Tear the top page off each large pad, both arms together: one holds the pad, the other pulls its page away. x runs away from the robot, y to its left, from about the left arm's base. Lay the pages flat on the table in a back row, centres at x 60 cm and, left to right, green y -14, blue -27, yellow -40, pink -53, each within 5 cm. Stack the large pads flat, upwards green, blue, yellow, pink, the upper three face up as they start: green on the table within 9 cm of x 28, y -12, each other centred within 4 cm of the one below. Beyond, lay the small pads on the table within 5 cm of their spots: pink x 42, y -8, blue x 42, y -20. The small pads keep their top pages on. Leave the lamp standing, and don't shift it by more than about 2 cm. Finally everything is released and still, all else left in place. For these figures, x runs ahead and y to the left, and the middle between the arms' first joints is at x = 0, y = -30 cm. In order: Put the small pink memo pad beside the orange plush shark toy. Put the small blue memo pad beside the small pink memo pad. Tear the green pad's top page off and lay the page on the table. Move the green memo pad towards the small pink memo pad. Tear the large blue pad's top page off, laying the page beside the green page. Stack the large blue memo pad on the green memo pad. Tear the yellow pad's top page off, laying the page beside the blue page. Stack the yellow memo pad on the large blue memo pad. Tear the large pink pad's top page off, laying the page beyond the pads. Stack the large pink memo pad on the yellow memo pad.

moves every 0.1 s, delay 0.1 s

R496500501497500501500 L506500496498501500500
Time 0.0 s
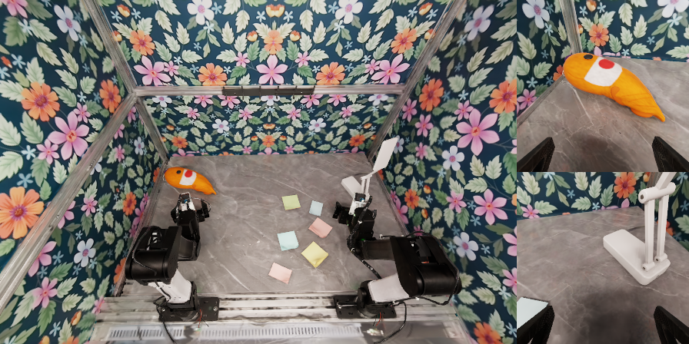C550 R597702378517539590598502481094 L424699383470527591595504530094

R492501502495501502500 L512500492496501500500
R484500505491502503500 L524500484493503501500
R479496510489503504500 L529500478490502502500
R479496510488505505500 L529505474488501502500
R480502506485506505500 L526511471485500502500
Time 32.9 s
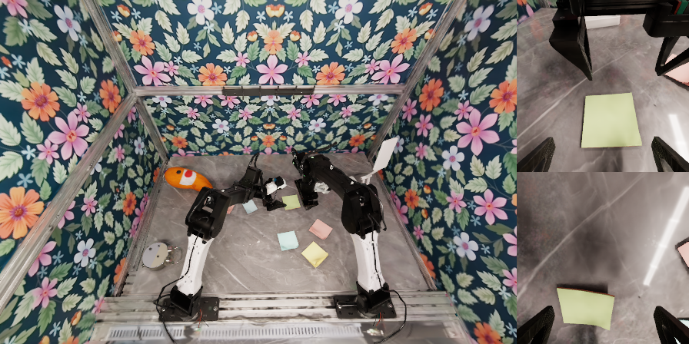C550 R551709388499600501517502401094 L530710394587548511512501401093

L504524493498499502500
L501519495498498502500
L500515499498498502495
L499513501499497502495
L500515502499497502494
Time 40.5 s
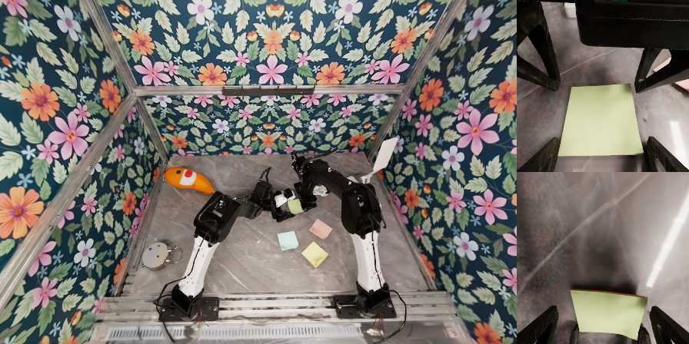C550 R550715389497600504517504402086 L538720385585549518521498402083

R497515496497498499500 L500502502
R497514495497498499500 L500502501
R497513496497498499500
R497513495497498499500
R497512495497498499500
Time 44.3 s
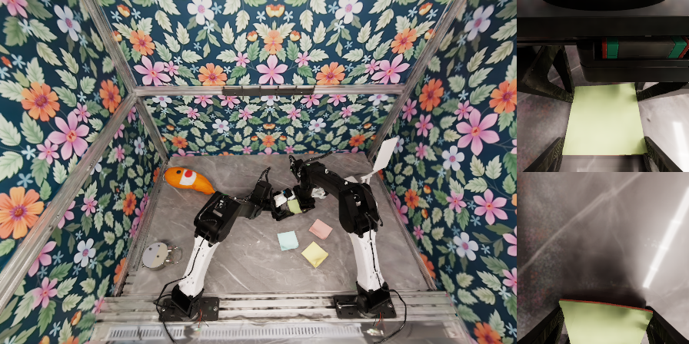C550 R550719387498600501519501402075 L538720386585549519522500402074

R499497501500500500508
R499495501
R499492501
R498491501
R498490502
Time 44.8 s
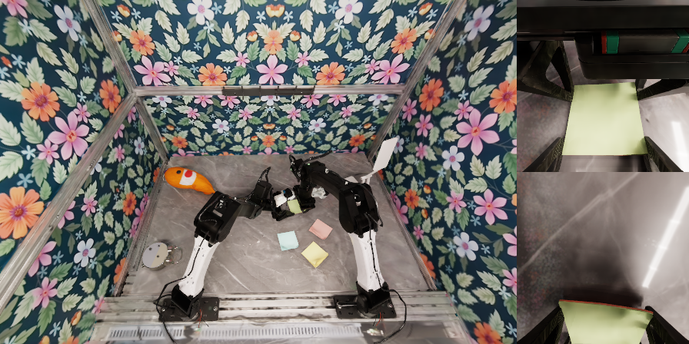C550 R550718387499600500519500402075 L538720386585549518521499402075

R498490502
R497490502
R497492502
R497493502
R497494502
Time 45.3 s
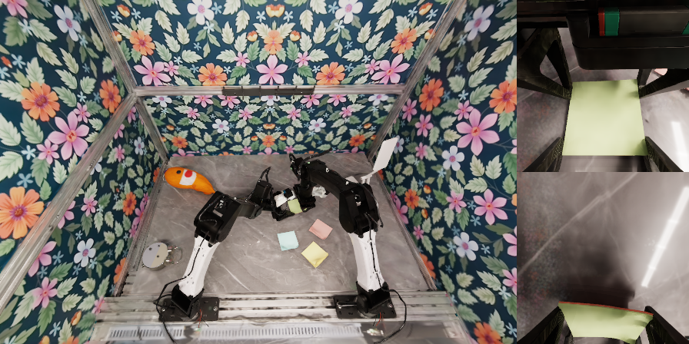C550 R550717387499600499518500402075 L538720386585549518521499402075

R498495502
R498495502
R498496502
R498496503
R498496502
R498497502
R499497502
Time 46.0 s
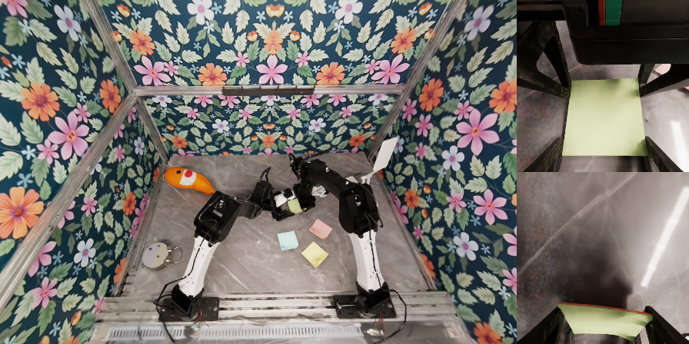C550 R549715387499600500519500402075 L538720386585549518521499402074

R499497502
R499498502
R499498502
R499498502
R499498502
R499498502
R499498502
R499498502
R499498502
R499499501
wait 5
R500501500500500501490
hold
R500501500500500500491
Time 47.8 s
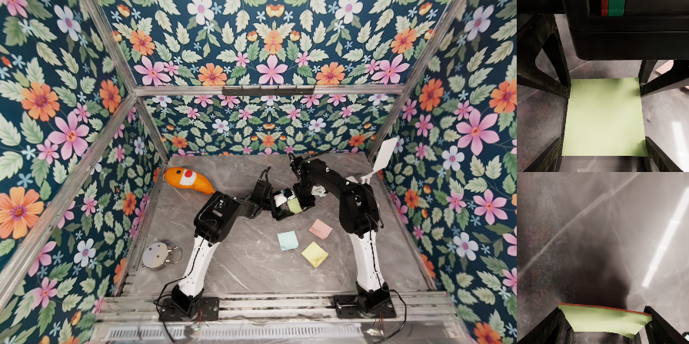C550 R549715387499600501519501402074 L538720386585549518521499402074

R501501499499500500492
R501501499499500500492
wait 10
L500501499500500501514
hold
L501500499501500500495
R502502498 L500500500501500500487
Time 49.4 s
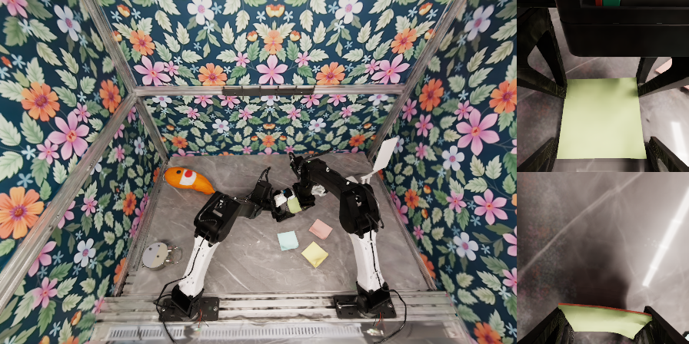C550 R549715388497600502520502402074 L538720386585549518522499402085

R502502497 L500500499501500500492
R502502498 L500500498
R502502498 L500500498
R502502498
R502503498 L500500498500501500507
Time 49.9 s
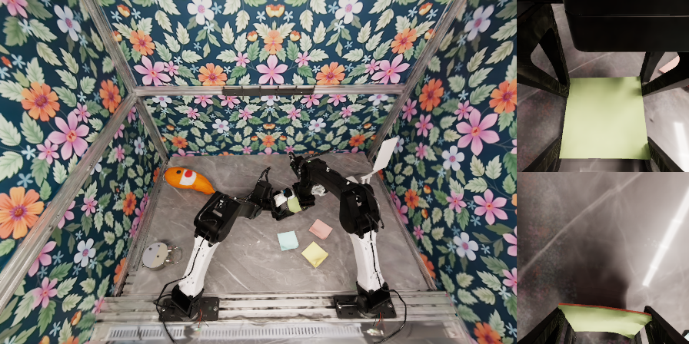C550 R548714388497600502520502402074 L538720387585549520523500403075

R502503498 L500500498500501500507
R502503498 L500500499500501500505
R502504498
R502503498
R502504498
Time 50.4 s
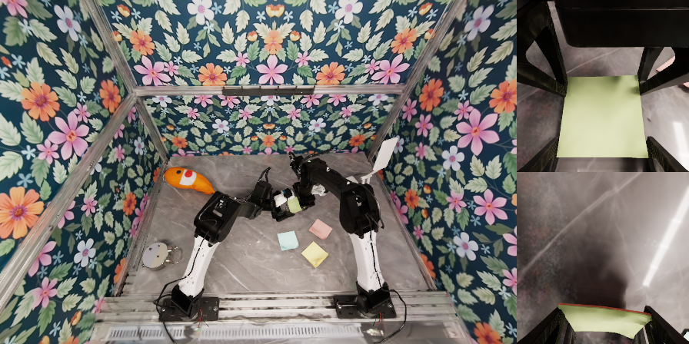C550 R549714388498600502519502402074 L538720386585549519522500402081

R501504498
R501503499
R501503499
R500503498
R500503499
R500503499
R500503499
R500503499
R500503499
R500503499
R500503499
R500503499
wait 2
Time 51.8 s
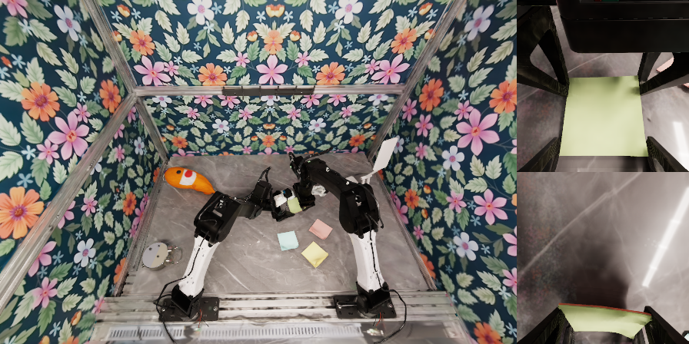C550 R549715388498600501519501402074 L538720386585549519522500402081

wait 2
R500501500500500500508
R500502500
R501505500
R501507500
R501508501
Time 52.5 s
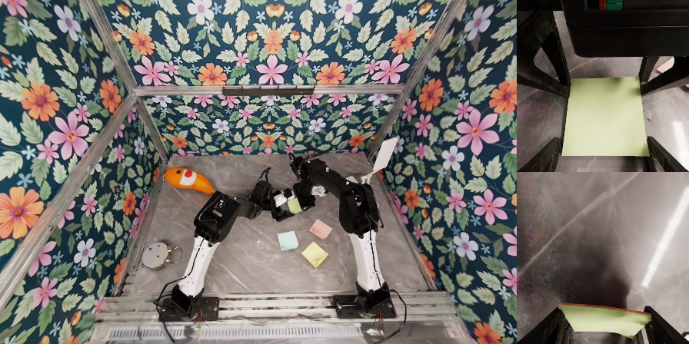C550 R549715387498600501519501402074 L538720386585549519522500402081

R501509501
R501508502
R501507502
R501505503
R501504503
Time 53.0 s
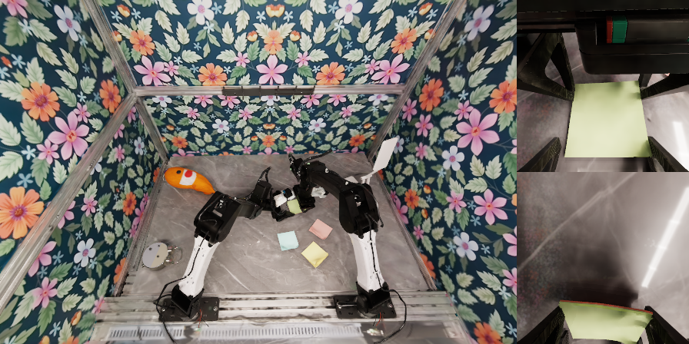C550 R549717387498600500519501402074 L538720386585549519522500402081

R501503503
R500503503
R500503503
R500503502
R500502502
hold
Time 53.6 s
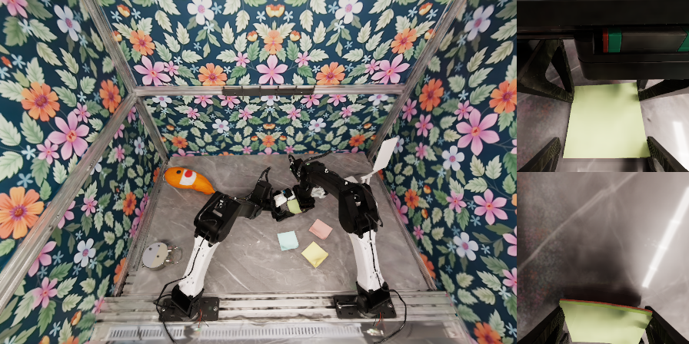C550 R549718387498600501519501402074 L538720386585549519522500402081

hold
hold
R500500500500500500514
hold
R500499500500500500494
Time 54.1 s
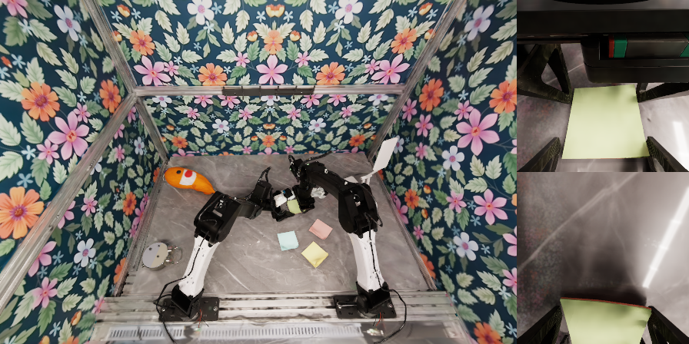C550 R549719387498600501519501402087 L538720386585549519522500402081

R500498500501500500494
R500497500501500500494
R500497500
R500496500501500500495
R500496500
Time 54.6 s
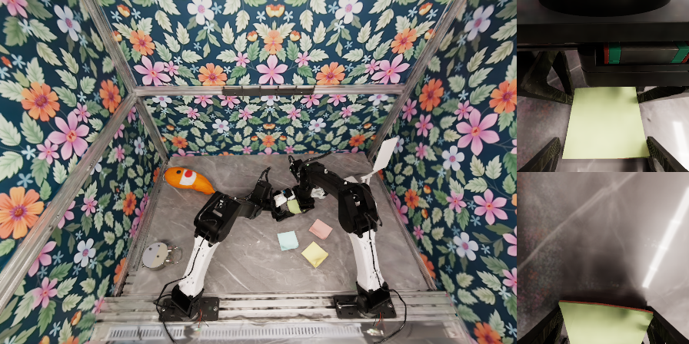C550 R549719387498600501519501402075 L538720386585549519522500402081

R501496501
R501496501
R500497500501500500519 L500499500
R500497500501500500519
R500492501501500501511 L500498500
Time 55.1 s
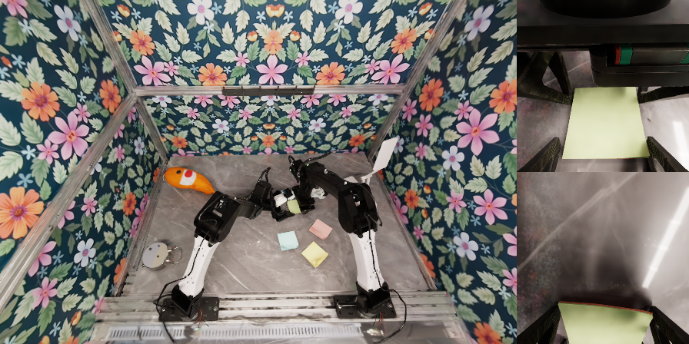C550 R549720387499600500519501402088 L538720386585549519522500402081

R500487502 L500497500
R499483502 L500497500
R498479501 L500497500
R498476502 L501497500
R498475502 L500496500
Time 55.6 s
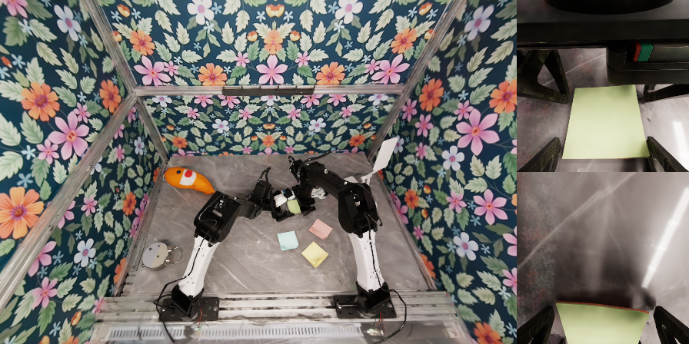C550 R549718387499600500519500402094 L538720386585549519522500402081

R498476502 L500496500
R498478501 L500497501
R498478501 L500497500
R498480500 L500497500
R499482500 L500497500
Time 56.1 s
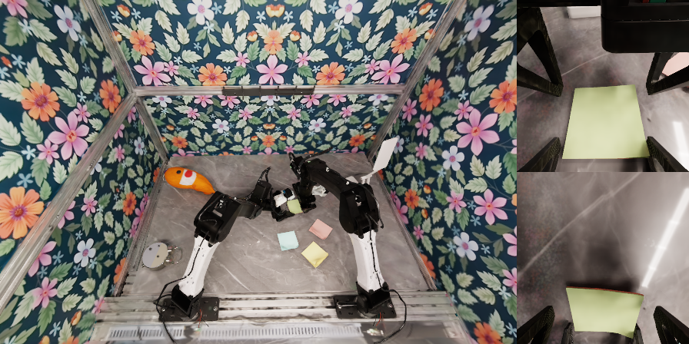C550 R549714387499600501519501402094 L538720386585549519522500402081

R499485500 L500497500
R498486501 L500497500
R498487502 L500497500
R498487502 L500497500
R498489501 L500497500
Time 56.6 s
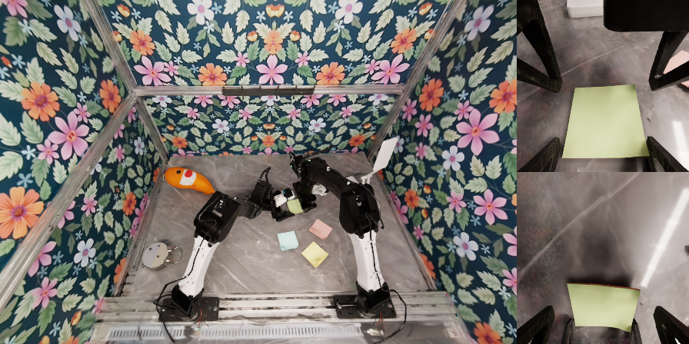C550 R549712387499600501519501402094 L538720386585550519522499402081

R498493500 L500498500
R499497500
hold
R499502499
R499502499
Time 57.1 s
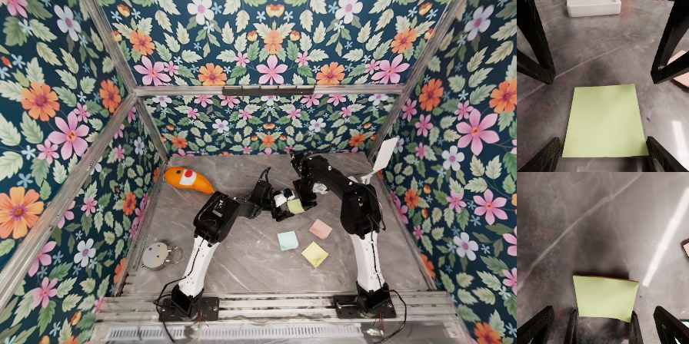C550 R549710387498600502519502402094 L538720386585550519522499402081

R499502500
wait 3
R499506500 L501499500
R498510499 L501500500
R498515499 L500500500
R499518499
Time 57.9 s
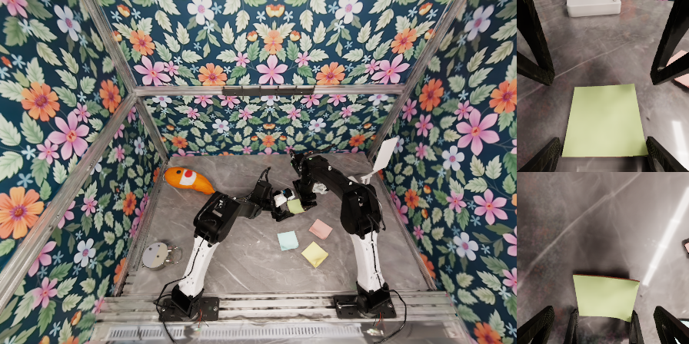C550 R549711387498600502520502402094 L538720386585550519522499402081

R500518500
R499517501 L500501500
R499515501
R500516500499501499495
R500517500499501499495 L500501500
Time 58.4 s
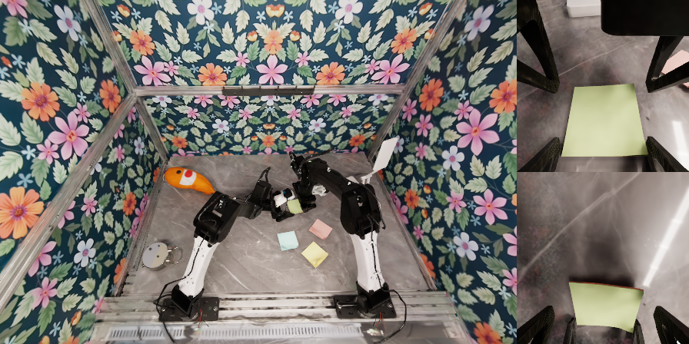C550 R549713387497600502520503402093 L538720386585549519522500402081

R500518499498501499494
R501518498
R501518498
R501518497
R501518497
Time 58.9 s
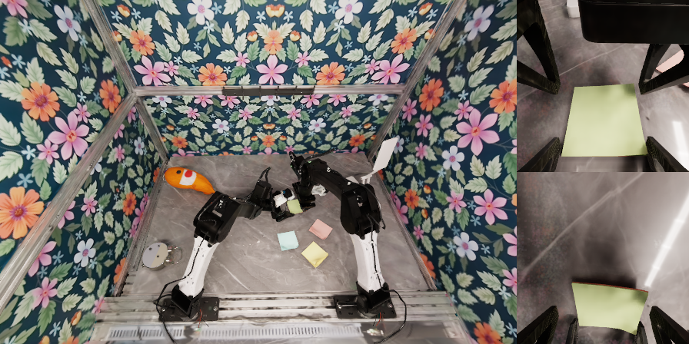C550 R549714388497600504520504402086 L537720386585549519522500402081

R501517497497501499500
R501517497497501499500
R501517496497501499500
R501517496497501498500
R501515497497501499500
R501511498
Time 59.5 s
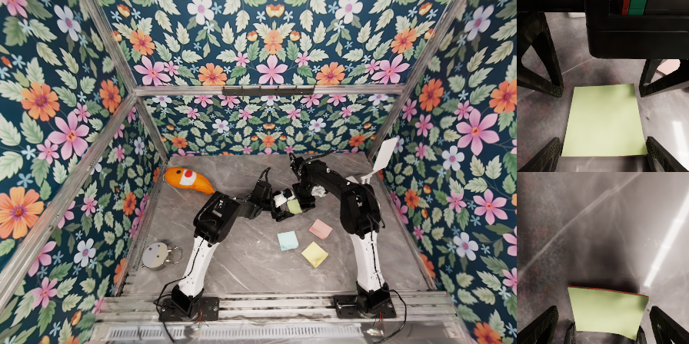C550 R549717388497600502520503402086 L537720386585549519522500402081

R501507499
R500502499
hold
hold
hold
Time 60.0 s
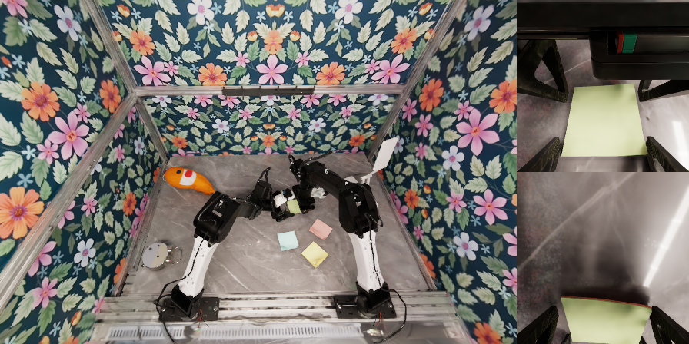C550 R549718387498600501519502402086 L537720386585549519522500402081

hold
R500500500
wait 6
R500500500500500499495 L500501500500500500495
R501500500500500499495 L500501500500500500495
R500500500500500500495 L500501500500500500495
R500499500501500500495 L500501500500500500495
R500499501501500500495 L500501500500500500495
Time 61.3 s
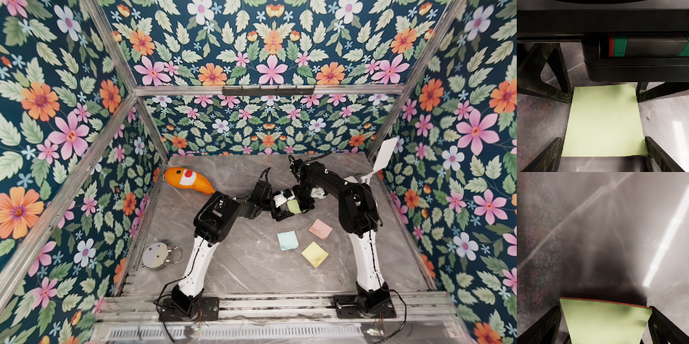C550 R549719387498600501519501402078 L538720386585549519522500402075

R500499501501500500495 L500501500499500500495
R500499500501500500495 L500501500499500500495
R500499500500500500495 L500501500500500500495
R500499500500500500495 L500501500499500500508
R500499500500500500495
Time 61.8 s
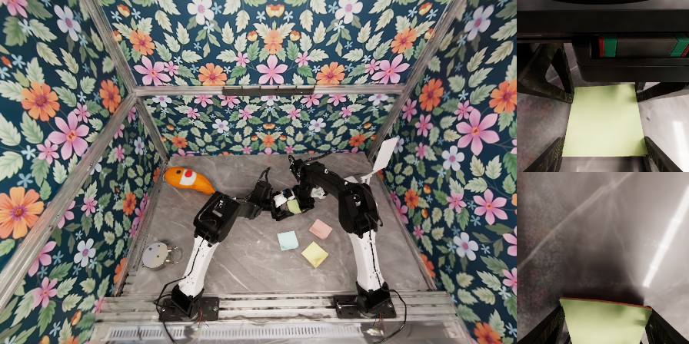C550 R549719387498600501519501402074 L538720386585549519522500402074

R500499501501500500508
R500497500
R500495500
R500493500
R499490500
R499488500
R499486500
R499484500
R498485500
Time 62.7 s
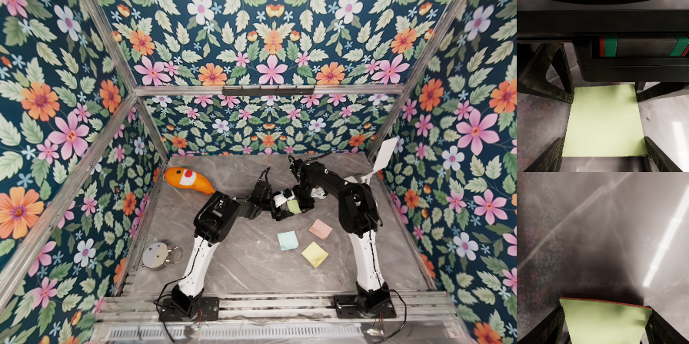C550 R549719387498600501518501402074 L538720386585549518521499402074

R498485501
R498485501
R498486501
R498486502
R498486501
R498486501
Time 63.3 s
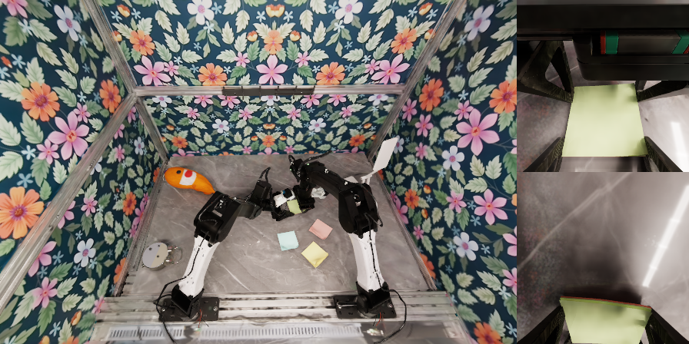C550 R549718387498600500518500402074 L538720386586549518521499402074

R497489501
R498491501
R498492501
R498493501
R498494501
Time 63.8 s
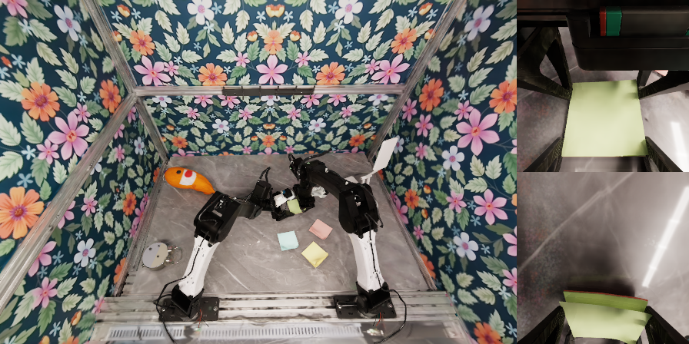C550 R549716387499600500518501402074 L538720386586549518521499402074

R498496501
R498499501
R499501502
R499501501
R499501502
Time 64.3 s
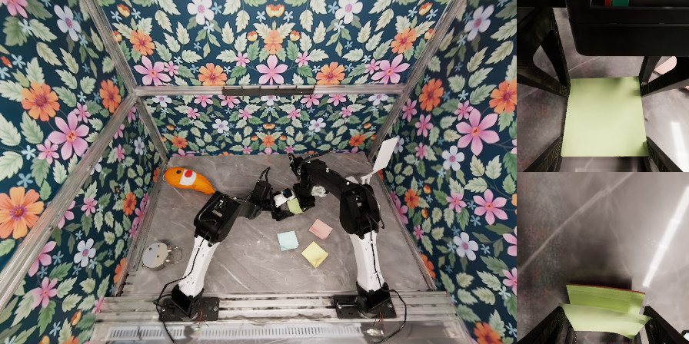C550 R549715387498600501519502402074 L538720386586549518521499402074

R499502502
R499502501
R499502501
R499502501
R499502501
R500502501
R500502501 L499500500500500501514
R500502501 L499500499500500501506
R500502501 L499500500
R502502500
R502502499
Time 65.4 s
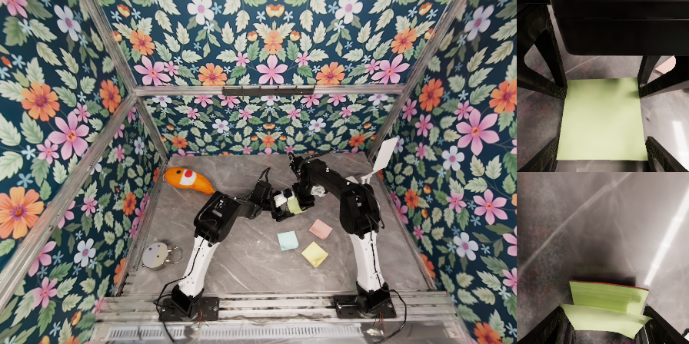C550 R548714387497600502519503402074 L538720386585549518521500402081

R502502499
R502502499
R507498500 L500499499
R511495500 L501499499
R521488502 L502499500
R527482503 L503499500
R527481503 L503499500
R523481502 L504499500
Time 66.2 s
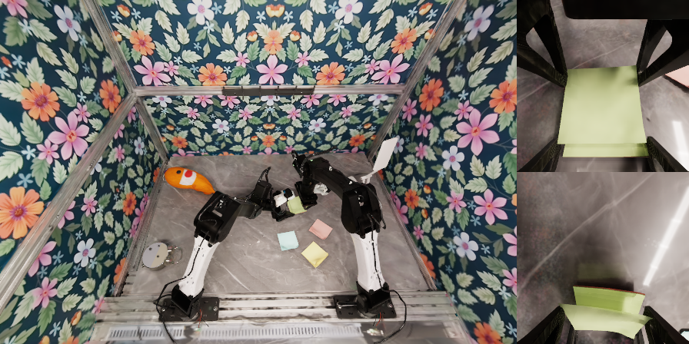C550 R552712389497600502518502402074 L538720386585549518521500402081

R518484500 L505499500
R512490497498498498500 L505499500
R508494495498498498500 L505499500
R506497495498498498500 L504499501500500499495
R506498495 L504500501500500499495
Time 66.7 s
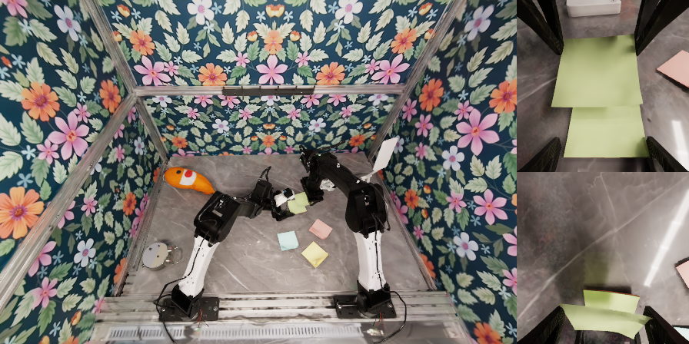C550 R557708390497600503518503402074 L538720386585550518522499402080

R506498496 L504500500500500499494
R506498497 L504499499500501498494
R505498498 L504499499500501498494
R503498499 L503499499500501498494
R502498500 L503499499500501498495
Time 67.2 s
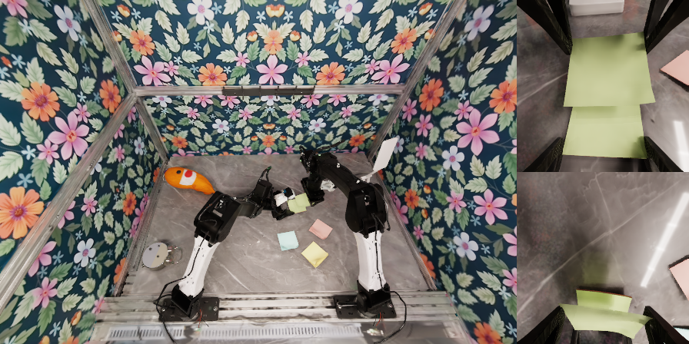C550 R557708389498600501520501402074 L538720387584550520523500403074

L503500499500501499507
L503496499
L502493498
L502489498
L502486498
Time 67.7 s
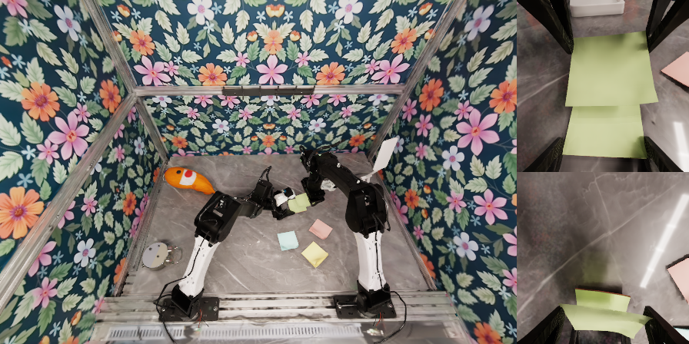C550 R558707389498600501520501402074 L538720387584550520523499403074

L501484498
L501481498
L501478498
L501476498
L501475498
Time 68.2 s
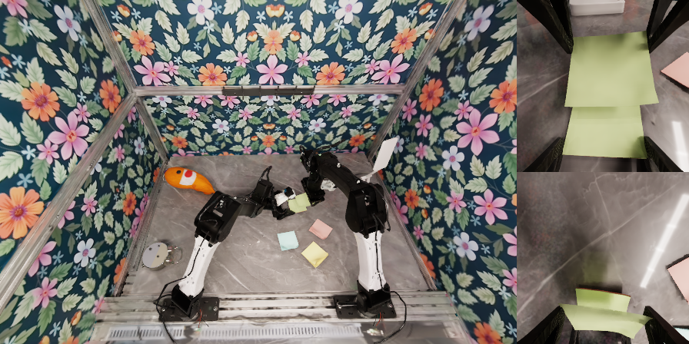C550 R558707389498600501520501402074 L538720387584551519523498403074

L501475499
L501476500503501498500
L502476500503501498500
L502476500503501497500
L502476500503501497500
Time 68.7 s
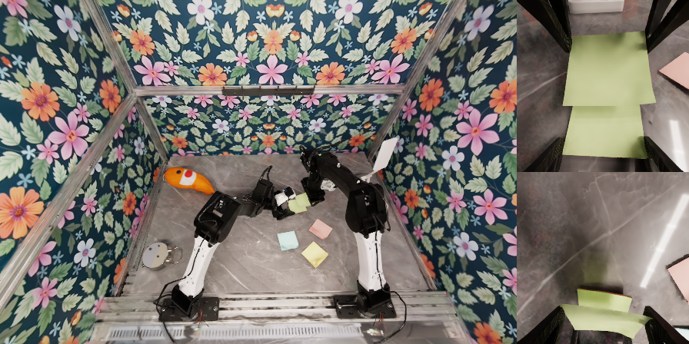C550 R558707389498600501520501402074 L538720386583552518523496403075

L502477501504501497500
L502478503505501497500
L503480504506501496500
L502486503505501497500
L502493502504501498500
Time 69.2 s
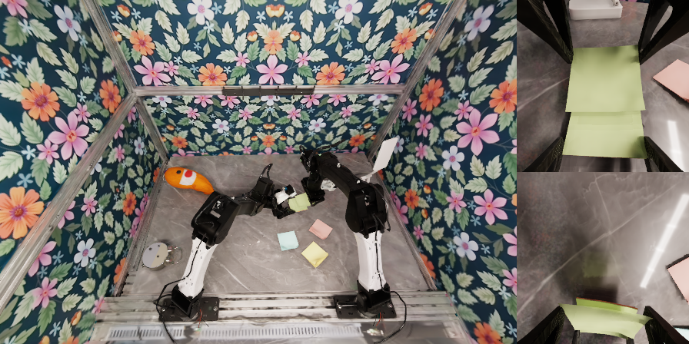C550 R558707389498600501520501402074 L538715386584551518523497403075

L501497502503501498500
L501498502
L501499502
hold
hold
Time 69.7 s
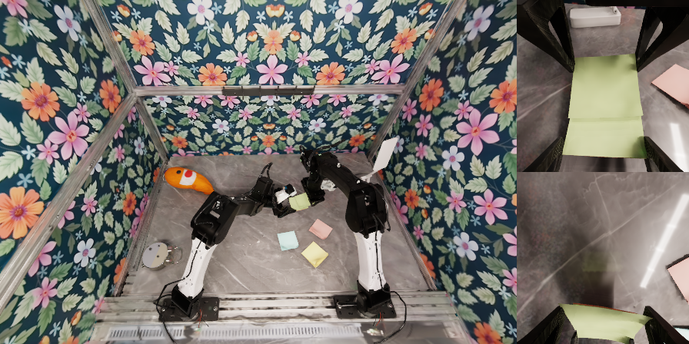C550 R558707389498600501520501402074 L539714386585549519522499403075

L500502500
L499503499
L499503499
L499503500
L500502500
hold
R499497500501498501500 L496496498499499501500
R498495501502495502500 L491490496499498501500
R494490502503490502500 L479486490499496501500
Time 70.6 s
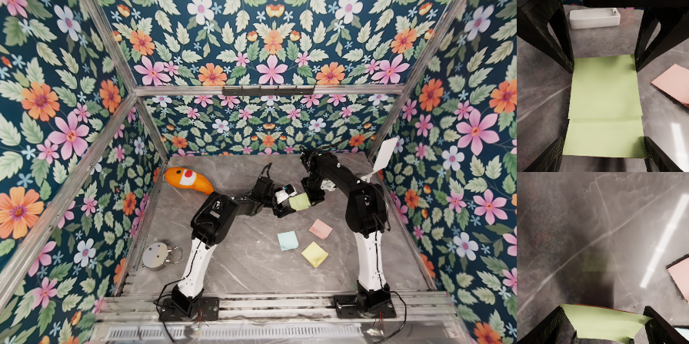C550 R558707389498600501521502402074 L539714386585549519522499402075

R489488503504485503500 L469479486500495501500
R487488503504484503500 L465477488501494500500
R484490504504483504500 L462481492502493500500
R479492505504482504500 L461488491502493500500
R475493506505481504500 L459494488501493500500
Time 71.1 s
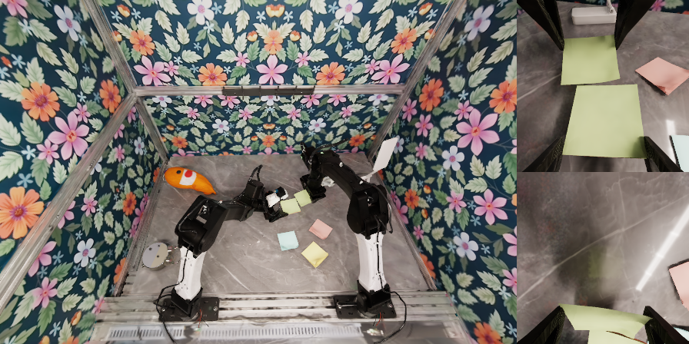C550 R556703391495600506536507407074 L525709378583551522527497404075

R479496504504485503500 L470495493502495500500
R479499504504485503500 L471493493503496500500
R479500505504484503500 L469492492503496499500
R476500507505483503500 L462494486502495499500
R479500506504486503500 L471493491503496499500
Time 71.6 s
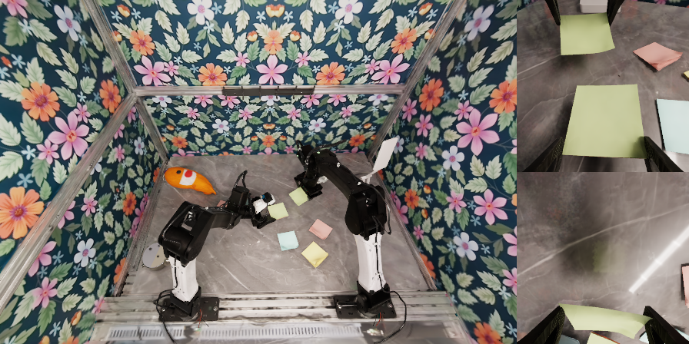C550 R550700392492599510551513415074 L511710372581553527534497406075

R478502507505485502500 L472493491503497499500
R478505507505484502500 L470494489503497499500
R475505508505483502500 L462496485502496499500
R478506507504486502500 L472496489502497499500
R477506507504485502500 L473495489502497499500
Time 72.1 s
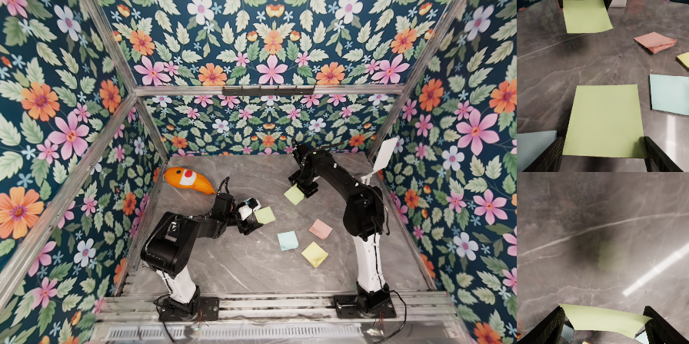C550 R544698394488598515564519425074 L497709367579552533540498408075

R477510507504484502500 L470496487502497499500
R475511508505483502500 L462498483501496499500
R478512507504486501500 L472498487
R477512508504485501500 L473500485500498500500
R476513508504484501500 L470503482499498500500
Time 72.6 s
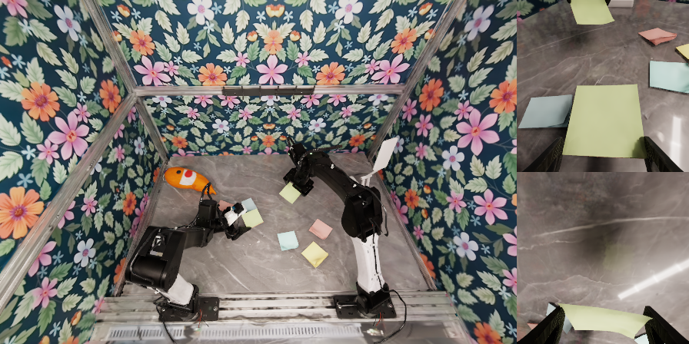C550 R538697396485597519574523437074 L485707363578550539545501410075

R473514509505483501500 L461505478498497500500
R477517508503486500500 L472504482497499500500
R475519508504485500500 L475508480497499499500
R473519509505483500500 L473513477497499499500
R473518509505483500500 L470515476496498499500
